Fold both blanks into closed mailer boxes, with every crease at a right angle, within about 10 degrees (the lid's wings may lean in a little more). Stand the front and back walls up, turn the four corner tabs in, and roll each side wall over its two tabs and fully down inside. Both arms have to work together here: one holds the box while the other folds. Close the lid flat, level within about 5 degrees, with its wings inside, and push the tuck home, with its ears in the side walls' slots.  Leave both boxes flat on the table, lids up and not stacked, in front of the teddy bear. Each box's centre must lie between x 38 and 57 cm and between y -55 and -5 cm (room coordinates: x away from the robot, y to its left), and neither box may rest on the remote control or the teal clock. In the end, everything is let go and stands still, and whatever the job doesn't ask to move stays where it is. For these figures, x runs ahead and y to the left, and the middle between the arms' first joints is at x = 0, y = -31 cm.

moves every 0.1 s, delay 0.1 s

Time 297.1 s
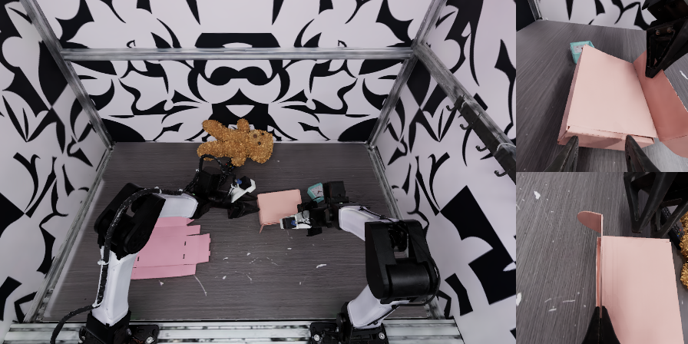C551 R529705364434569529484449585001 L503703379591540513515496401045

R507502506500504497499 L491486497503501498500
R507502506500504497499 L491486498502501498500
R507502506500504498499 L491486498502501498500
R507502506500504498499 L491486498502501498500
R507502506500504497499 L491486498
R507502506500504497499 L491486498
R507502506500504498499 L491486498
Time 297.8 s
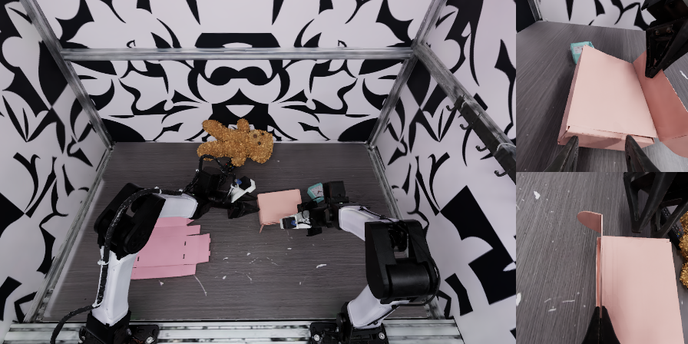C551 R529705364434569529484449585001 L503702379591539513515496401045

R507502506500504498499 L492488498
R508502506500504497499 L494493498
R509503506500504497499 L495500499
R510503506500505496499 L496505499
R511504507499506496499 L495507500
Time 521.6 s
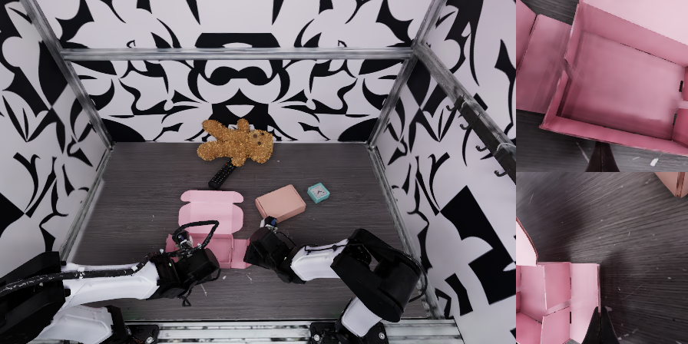C551 R496716343454576547585553498001 L458714328505586550595481523000

R501501499 L505496504
R501501498 L505496504
R501501499 L506492497
R501501499 L506487490
R501501499 L506483484
R501501499 L503480480502498498500
R501501499 L486479488502499497540
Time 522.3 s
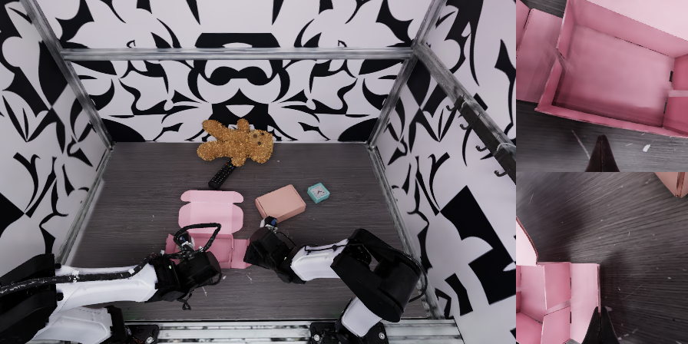C551 R496716343454576547585553498001 L461711324509586550596479520000

R501501499 L469478496502500496540
R501501499 L459479501502501495540
R501501499 L454486498500505496516
R501501499 L456491494498509498509
R501501499 L460494492497511499500
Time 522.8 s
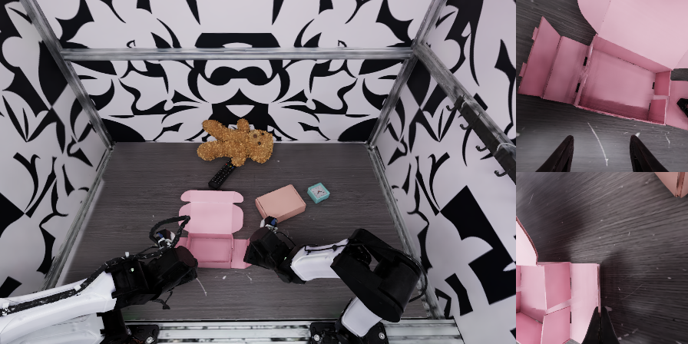C551 R496716343454576547585553498001 L447698326519581555591465521055

R501501499 L463498497496514498500
R502501499 L465504502496516497500
R501501499 L476508501496516497500
R502501499 L490515506497520495500
R501501499 L500517513499523493500
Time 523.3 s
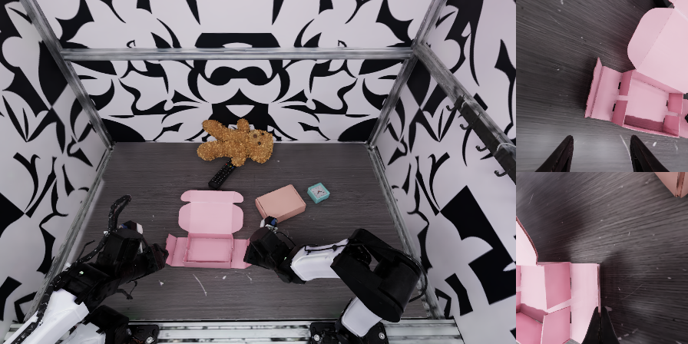C551 R496716343454576547585553498001 L431697329523582553590462519055

R501501499 L499517522500520491500
R501501499 L505509520504517492500
R502501499 L508502521508516492500
R502501499 L507498521510514492500
R501501499 L502500522508511493500
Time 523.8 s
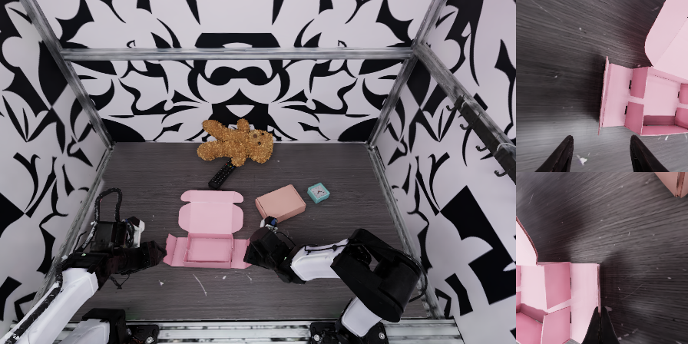C551 R496716343454576547585553498001 L427705335535583544589456511055

L502500519507509494500
L504497518508509495500
L504491519510507495500
L503491518509506495500
L502492518507505495500
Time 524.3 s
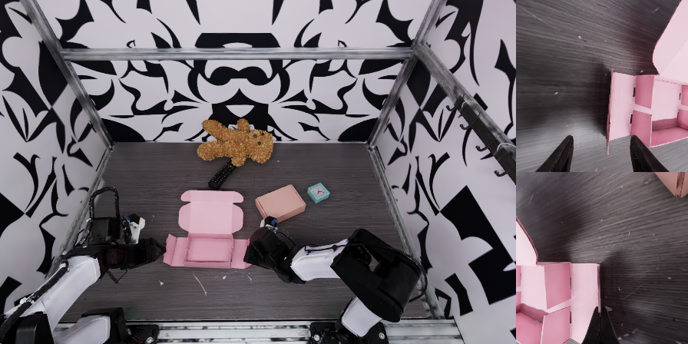C551 R496716343454576547585553498001 L426708338540582541588453508055

L502492518507505496500
L502492516507505496500
L503491513507505497500
L504491511507504497500
L505491509506503497500
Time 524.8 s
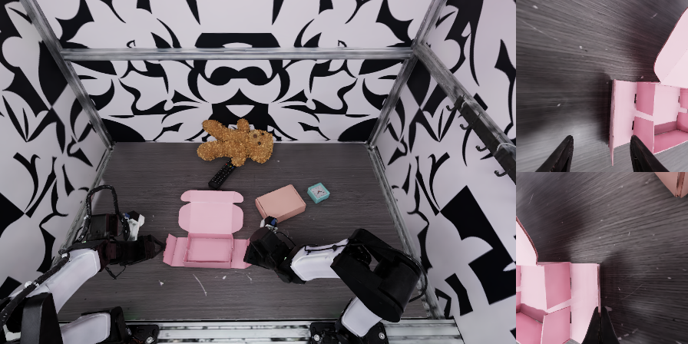C551 R496716343454576547585553498001 L425708340543580542587451505055

L505491508506503497500
L505492508505503498500
L504492508505502498500
L504492507505502498500
L504492508505502498500
L504492507505502498500
L504492507505502498500
L504492507505502498500
L504492507505502498500
L504492507505502498500
L504493507504502498500
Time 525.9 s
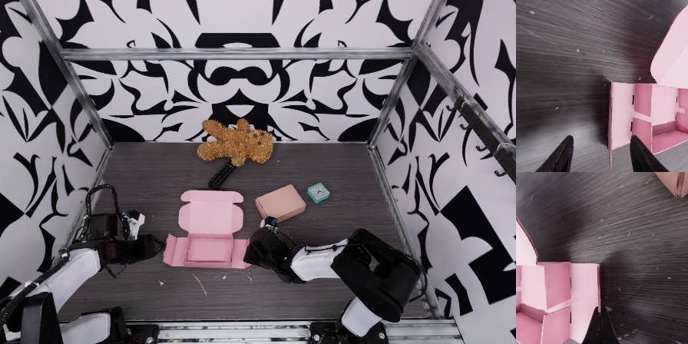C551 R496716343454576547585553498001 L425708341544579543587450503055

L503494505503502498500
L502495504503502499500
L502497502
L501498501
hold
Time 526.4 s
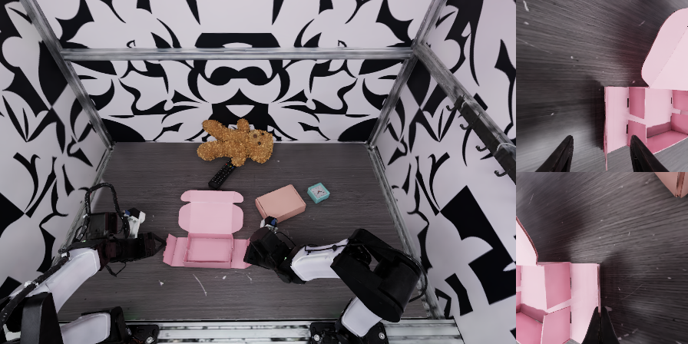C551 R496716343454576547585553498001 L426707342545578544586449501055

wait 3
L506505501500500502491
L511511501500501504491
L513519501500500504494
L510527498498498503500
L506533496496495502500
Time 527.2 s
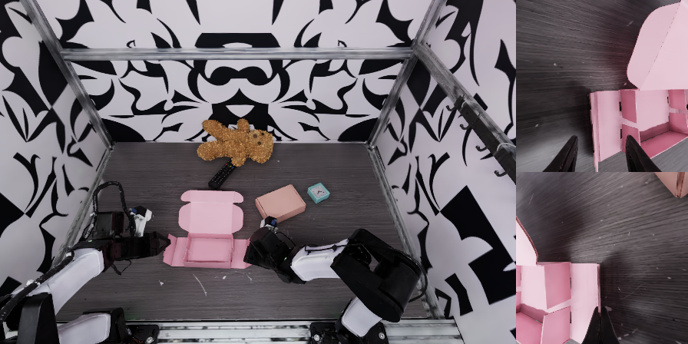C551 R496716343454576547585553498001 L431708343547577544587451494046

L506531497497495502500
L503521499499495502500
L499513500499495502500
L496508501499495502463
L496509498498496502463
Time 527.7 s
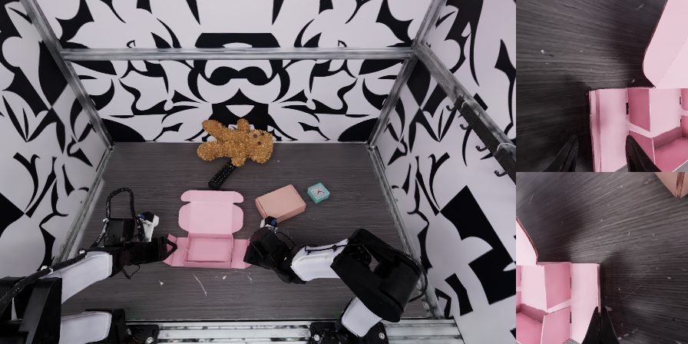C551 R496716343454576547585553498001 L433714344546577545587450496029

L496510496497496502481
L497511495497497502500
L497511494496497502508
L497512493496497502508
L497512493496497502505
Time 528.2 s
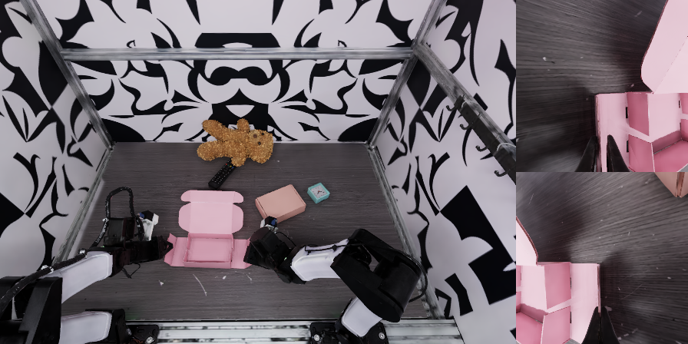C551 R496716343454576547585553498001 L433713345546576546587451496016

L497512493496497502500
L497512492496497502485
L497512492496497502485
L497512492495497502500
L500511491496499501500
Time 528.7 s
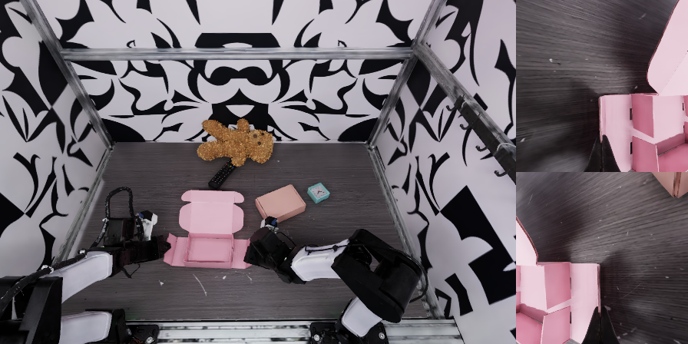C551 R496716343454576547585553497001 L432714345544577547588452497001

L500511491496499501500
L500511491496499501500
L501511491496499501500
L500511491496499501500
L500510491496499500500
L500509491496499500500
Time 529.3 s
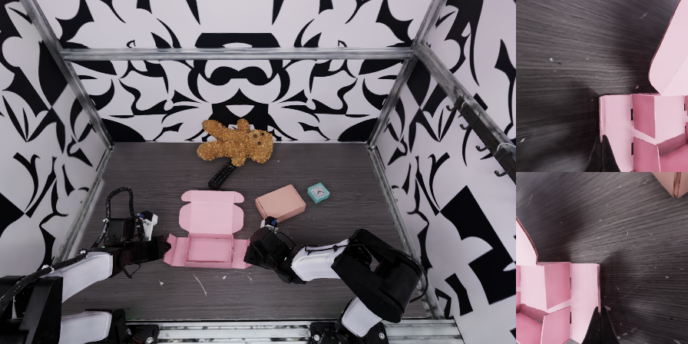C551 R496716343454576547585553497001 L432714345543577547588452497001

R495495499500500498499 L502502491496499503500
R491490498500501494499 L503495491496499506500
R488484498500501491499 L506489491496499508500
R485480499500501491499 L509484493496499508500
R481476502500501493499 L512484494496498509500
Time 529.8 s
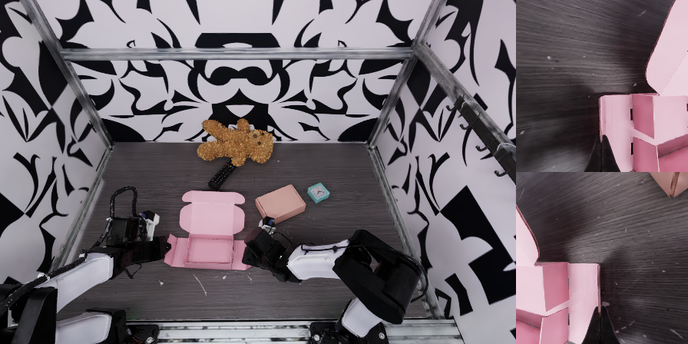C551 R497715341467583545592539496001 L435711343537581545591459497001

R475472505501500495499 L513485496497498509500
R467470508503500498499 L512487498498497509500
R462470510504499501499 L511489499499497508500
R461471510504499505499 L509492499499497506500
R458471510504499508499 L509494499499497505500
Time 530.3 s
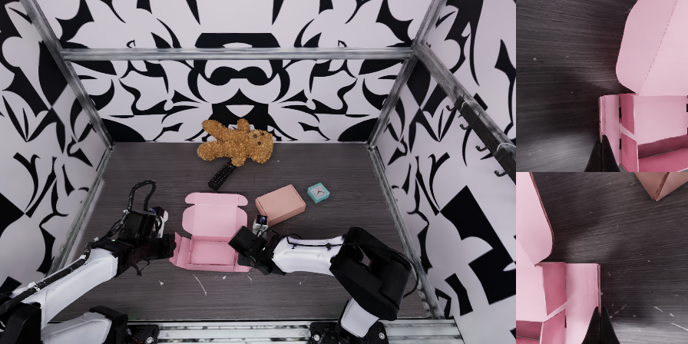C551 R497714340484589543598520495001 L439707343528585545595470497001

R456472510504499510499 L510496499499497504500
R454473510504499510500 L510497499499497504500
R454474511505499513499 L507499499499497504500
R452475511505499516499 L504502500499497503500
R451475511505499517499 L502504499498497503500
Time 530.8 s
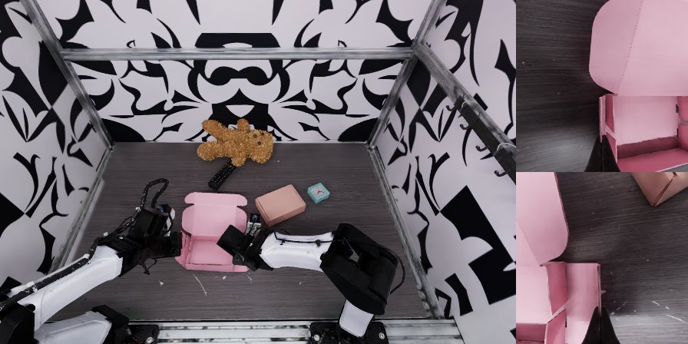C551 R495712340492590543599512495001 L444704343527585545596472496001

R453476512505498517499 L500505499498497503500
R456476512505498517499 L498505499498497504500
R456476512505498518499 L497505499498497503500
R456476512505498518499 L497505499498497503500
R456476512505498518499 L497505499498497502500
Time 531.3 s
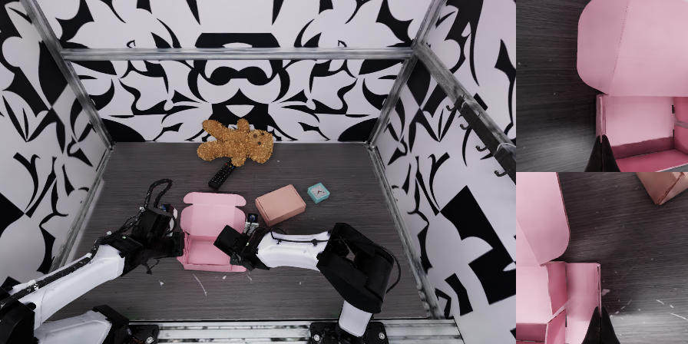C551 R495712340493590543599510495001 L445704343525585546596474496001

R456476512505498519499 L497505499498497502500
R456476512505498519499 L497505499498497502500
R456476512505498519499 L497505499498497502500
R456475512506498519499 L497505499498497502500
R456476512505498519499 L497505499498497502500
R456476512505498519499 L498505499498497502500
R456476512506498519499 L498505499498498502500
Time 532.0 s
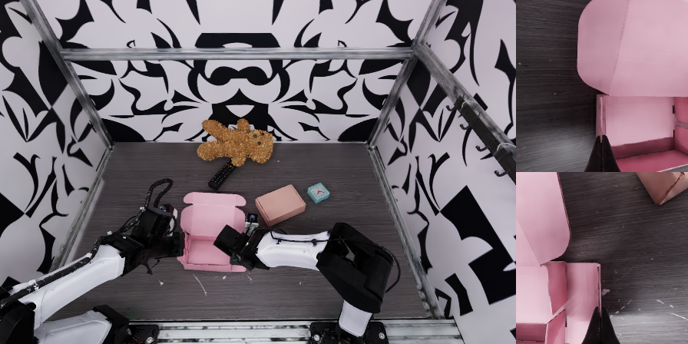C551 R495712340493590543599510495001 L445704343525585546597474496001

R456475512506498519499 L498505499498498501500
R456476512505498519499 L497505499498497501500
R456476512505498519499 L497505499498497501500
R456476512506498519499 L497505499498497501500
R456476512506498519499 L497505499498497501500
R456476512506498519499 L497505499498497501500
R456476512506498519499 L497505499498497501500
R456476512506498519499 L497505499498497501500
R457476512505499518499 L497505499498497501500
R458477512505499518500 L498505499498497501500
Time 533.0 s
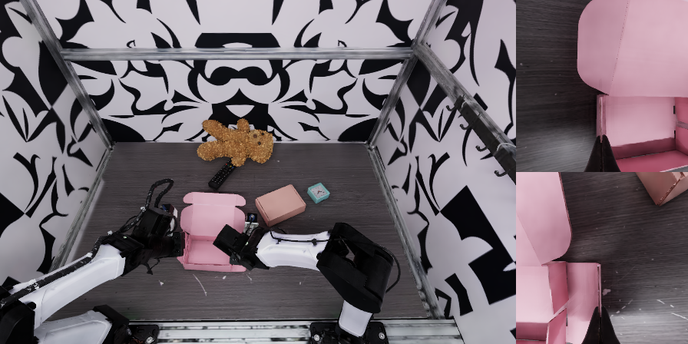C551 R494712340493590543599510495001 L444704343524586546597475496001

R460479511505499518499 L498505498498498500500
R461482510505499518499 L499505498497498500500
R462482510505499518499 L499505498497498500500
R462482510505499518499 L499505498497498500500
R460482511505499518499 L499505498497498500500
R458481511505499518499 L499505498497498500500
R456480511505499518499 L499505498497498500500
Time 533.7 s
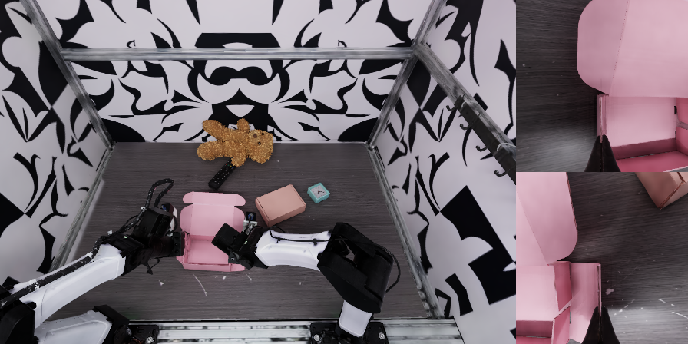C551 R493711340493590543599510495001 L444704343523586546597476496001

R454480511505499518499 L499505498497498500500
R455481511505499518499 L499505498497498500500
R456481511505499519499 L499505497497498499500
R457482511505499519499 L500505497497498499500
R457483511505499520499 L500505497497498499500
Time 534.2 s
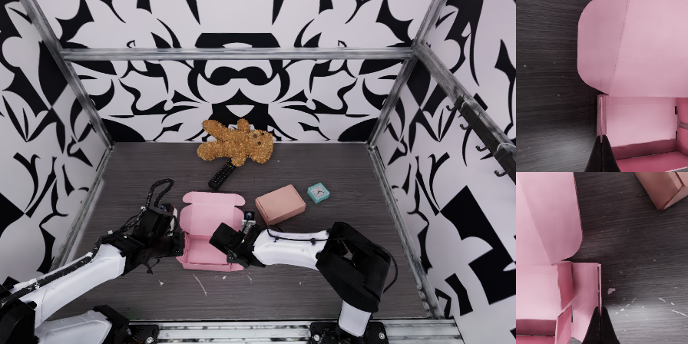C551 R493710340494590543599509495001 L444704343523586546597477496001

R457483511505499520499 L500505497497498499500
R457483511505499520499 L500505497497498499500
R457483510505499519499 L500505497497498499500
R457483511505499519499 L500505497497498499500
R457483511505499519499 L500505497497498499500
R458484511505499519499 L500505497497498499500
R458484511505499519499 L500505497497498499500
R458484510505499519499 L500505497497498499500
R458484510505499519499 L500505497497498499500
R458484511505499519499 L500505497497498499500
R458484511505499519499 L500505497497498499500
R458484511505499519499 L500505497497498499500
R458484511505499519499 L500505497497498499500
R458484511505499519499 L500505497497498499500
R461483510505499519499 L500505497497498499500
R463482510505499519499 L500505497497498499500
R465481510505498519499 L500505497497498499500
R467481510505498519499 L500505497497498499500
R469480510505498519499 L500505497497498499500
R472479509505498519499 L500505497497498499500
R474479509505498519499 L500505497497498499500
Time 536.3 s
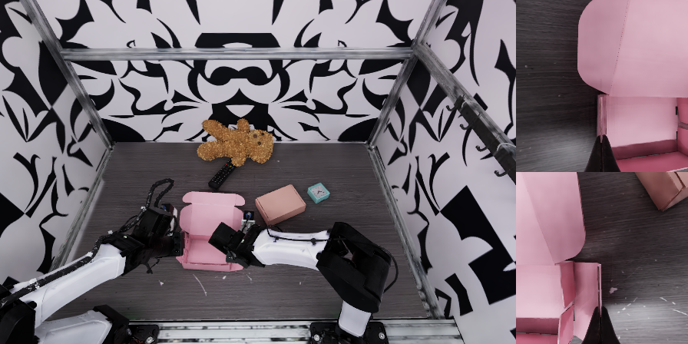C551 R492708340491590543599512495001 L444704343522586547597477496001

R477479509505498517499 L500505497497498499500
R479483509505499515499 L500505497497498498500
R482486509504499513499 L500505497497498498500
R485489508504499510499 L500505497497498499500
R487491508504499509499 L501505497497498499500
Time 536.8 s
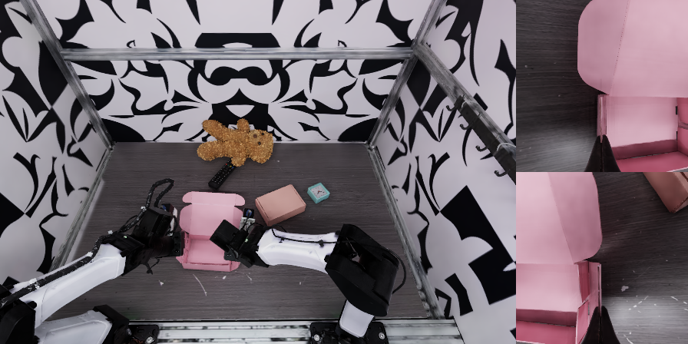C551 R489706341485589544598519495001 L444704343522586547597477496001

R489492508504499508499 L501505497497498499500
R489492508504499508499 L500505497497498498500
R490493508504499507499 L500505497497498498500
R491493507504499507499 L500505497497498499500
R492494507504500506499 L501505497497498499500
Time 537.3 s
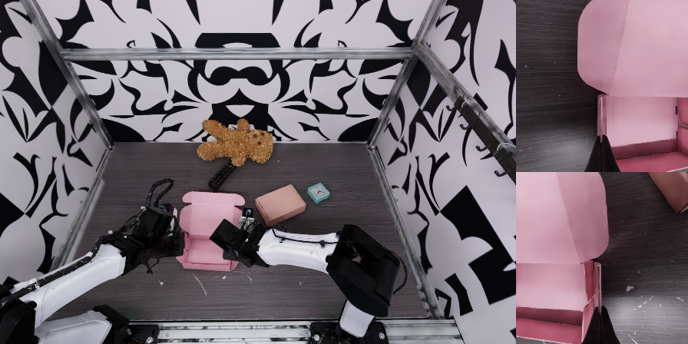C551 R488705341482588544598522495001 L444704343522586547597477496001

R493495507504500506499 L500505497497498499500
R494495507503500505499 L500505497497498499500
R495496506503500505499 L500505497497498499500
R496496506503500504499 L500505497497498499500
R496496506503500504499 L500505497497498499500
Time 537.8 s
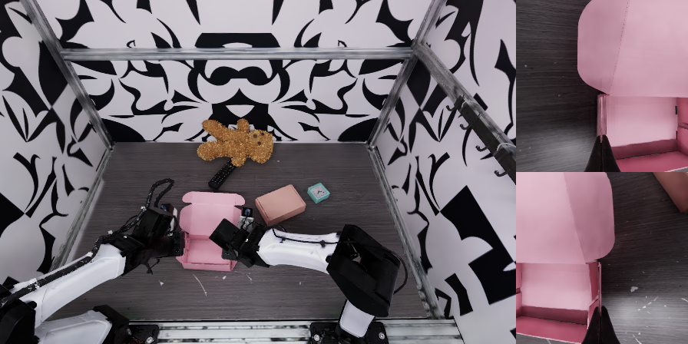C551 R487704341480588544597524496001 L444704343522586546597477496001

R497496506503500503499 L500505497497498499500
R498497506503500503499 L500505497497498499500
R498497506503500503499 L500505497497498499500
R498497505503500503499 L500505497497498499500
R498497505503500503499 L500505497497498499500
R499497505503500503499 L500505497497498499500
R499497505503500502499 L500505497497498499500
R499497505503500502499 L500505497497498499500
R499497505503500502499 L500505497498498499500
R499497505503500502499 L500505497498498499500
R499497505503500502499 L499505497497498499500
R499497505503500502499 L499505497497498499500
R499497505503500502499 L499505497498498499500
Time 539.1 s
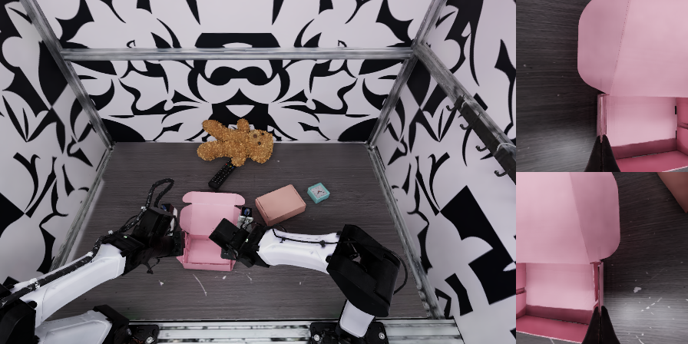C551 R486704341479587544597525496001 L444704343523586546597476497001

R500498505 L499505497
R501498505 L499505497
R502498504 L499505497
R503498504 L499505497
R503498504 L499505497
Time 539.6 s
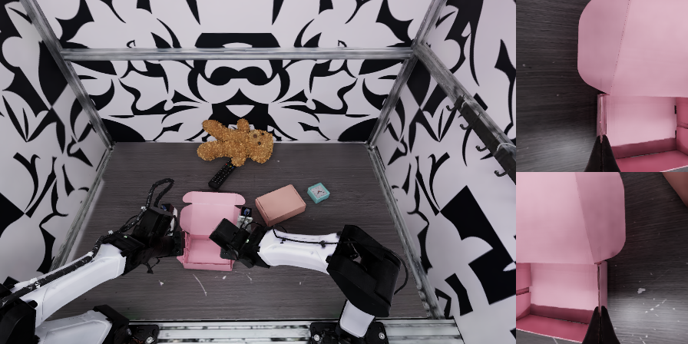C551 R485704341477586545596527497001 L444704343523586546597476497001

R503498504 L499504497
R504498504 L498504497
R504498504 L498504497
R504498504 L498504497
R503499503 L498504497498499501522
R503501503 L498504497498499501522
R503502503 L498504497498500501516
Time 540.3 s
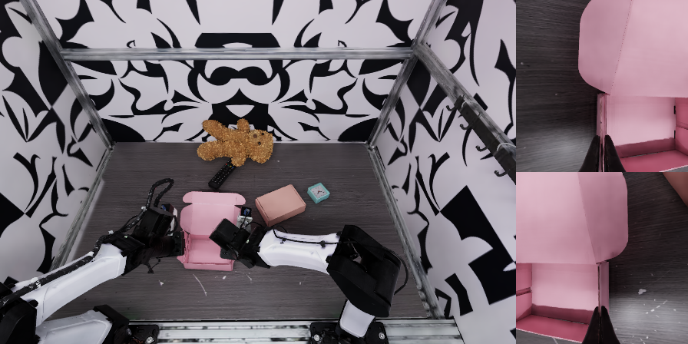C551 R485704342477586545596527497001 L444705343523586545597474499022

R503504503 L498501498
R503504503 L494489493
R503503503 L490478487
R504503503 L487467482
R504503503 L487459482502501502500
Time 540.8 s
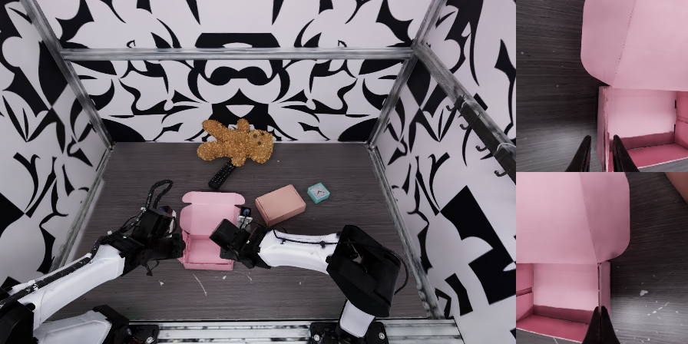C551 R484704342476586545596528498001 L443702340524587544596474500022

R504503502 L490468488502501502500
R504503502 L492481492501501503500
R504503502 L490493501499502500478
R504503502 L488495510500502495478
R504503502 L487494518501503491492
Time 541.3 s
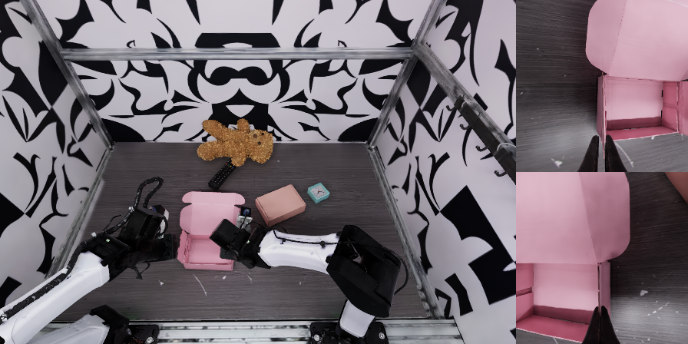C551 R484704342476586545596528498001 L439696338526587543595469504000

R504503502 L490493520503506490500
R504503502 L498498515505509492500
R503503501 L504501510506509496500
R503503501 L506504506506509498500
R503503501 L504503503505506500500
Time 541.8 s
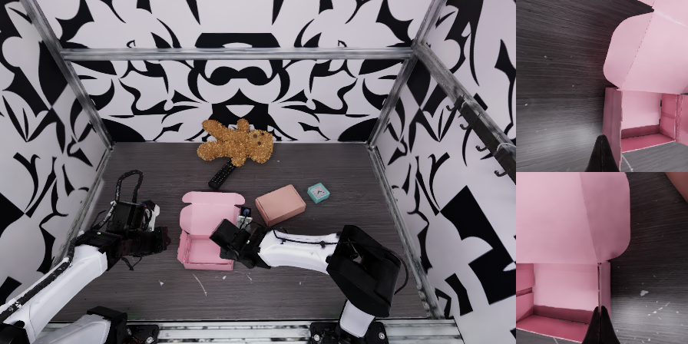C551 R484704342476586545596528498001 L437699342534584542592461503000

R504503501 L502503503505505501500
R503503501 L501502504505505502500
R504503501 L500504504505504502500
R504503501 L500505504505504502500
R504503501 L500505503505504502500
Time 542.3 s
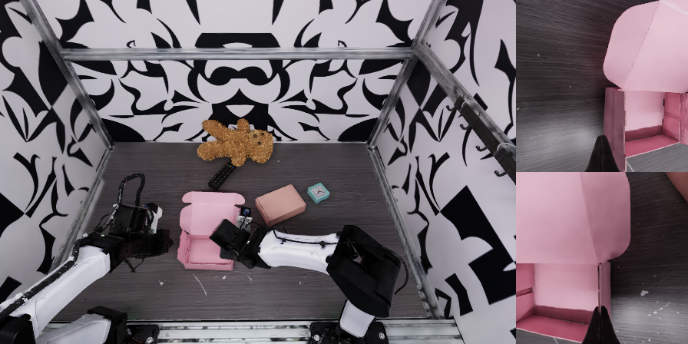C551 R484704342475586546596529498001 L437702342535584542592460502000

R504503501 L500503504505504502500
R504503501 L500499504505504502500
R504503501 L500497504504504502500
R503503501 L500497503504504502500
R503503501 L500497502504504502500
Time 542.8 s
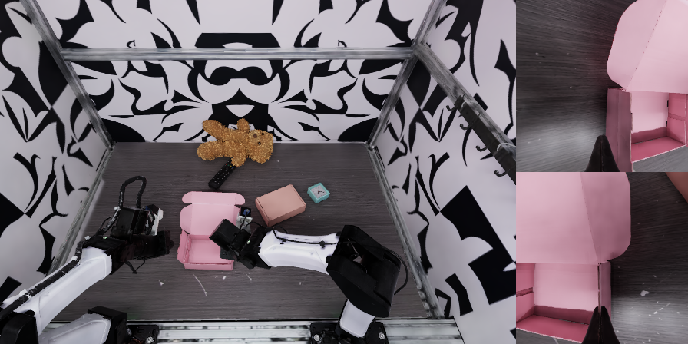C551 R484704342475585546596529498001 L437703342535584542592460502000

R503503501 L500496503504504502500
R503503501 L500496502504504502500
R503503501 L500496502504504502500
R503503500 L500496502504504502500
R503503500 L500497502504504502500
R503503501 L500497502504504502500
R503503501 L500496502504504502500
R503503500 L500497501503504502500
R503503500 L500497501503504502500
R503503501 L500497501503504502500
R503503500 L500497501503504502500
R503503500 L499497501503504502500
R503503500 L500497501503503502500
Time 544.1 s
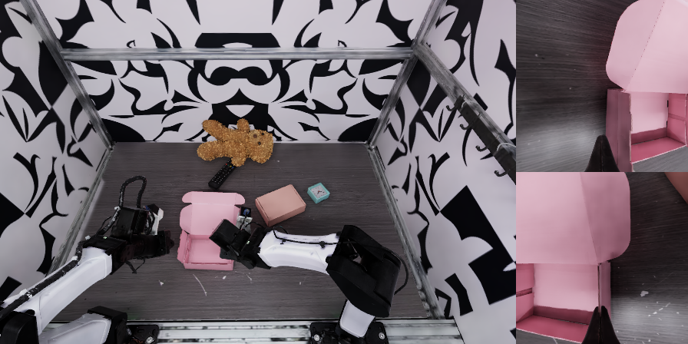C551 R484704342476585546596528498001 L438703342535583542592461500000

R503503500 L500497501503502501500
R503503500 L499497501502502501500
R503503500 L499497501
R503503500 L499497501
R503503500 L500497501
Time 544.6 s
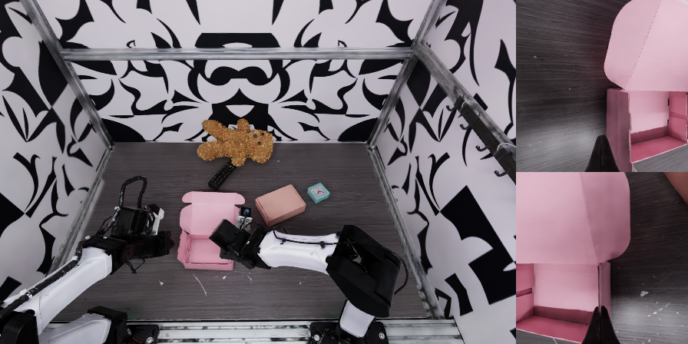C551 R484704342476585546596528498001 L438703342536583542592461498000

R503503500 L500497501
R503503500 L500497501
R503503500 L499497501
R503503500 L507497502
R503503500 L515497502502500500500
R502503500 L521497503
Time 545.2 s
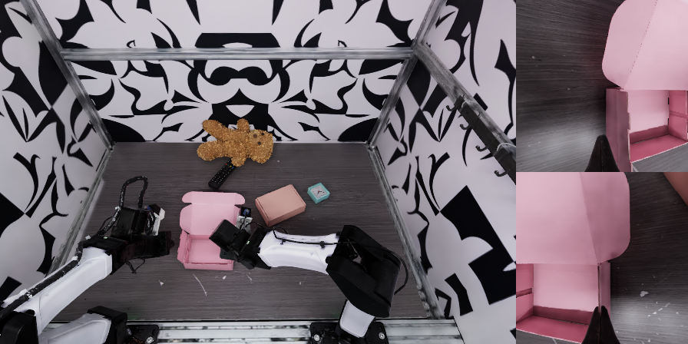C551 R484704342476585546596528498001 L440703341537583541592462495000

R503503500 L521497506503497500500
R502503500 L519498508503495501500
R502503500 L519496510503494500500
R502503500 L510499511504494501540
R502503500 L501502512504493502540
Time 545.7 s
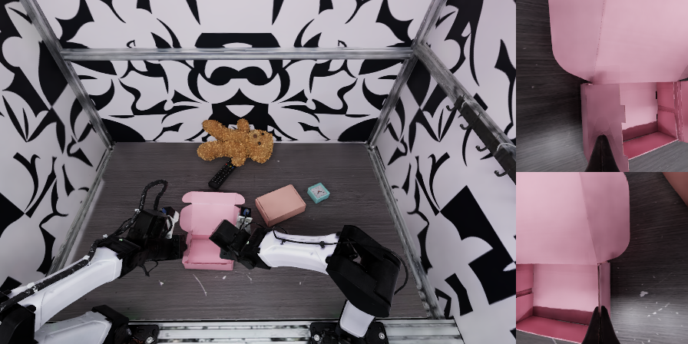C551 R484704342476585546596528498001 L449705340537584540592462493014

R502503500 L494504512505493502528
R502503500 L492508509505494503500
R502502500 L492508506503496503500
R502503500 L494505505502496502500
R502503500 L496508507503496503507
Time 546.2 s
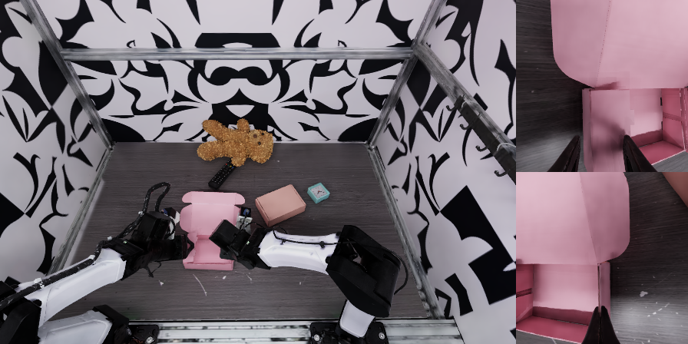C551 R484704342476585547596528498001 L448706342535583544593464494042

R502503500 L497513506503497505507
R502503500 L496519505503496507500
R502503500 L497520505504496508500
R502503500 L496517507505496507500
R502503500 L496514509505495506500
